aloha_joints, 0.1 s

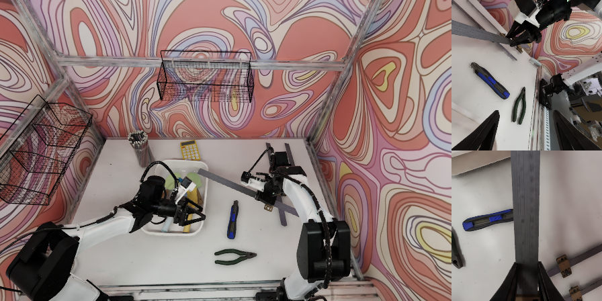R joints 2 95 73 -54 -18 -62, 346 -239 130, 22 31 -92, 91 -40 8, 27. L joints -31 92 47 12 57 -19, 258 -15 174, -4 -96 -29, -68 -18 71, 76. Camera -77 -74 910, 64 -4 -76, -3 -100 3
[-0.533, 1.614, 0.821, 0.218, 1.000, -0.329, 0.82, 0.041, 1.650, 1.270, -0.941, -0.310, -1.089, 0.29]

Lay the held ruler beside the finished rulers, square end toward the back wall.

[-0.739, 1.568, 0.929, -0.095, 0.647, 0.081, 0.83, 0.048, 1.772, 1.415, -0.946, -0.239, -0.653, 0.00]
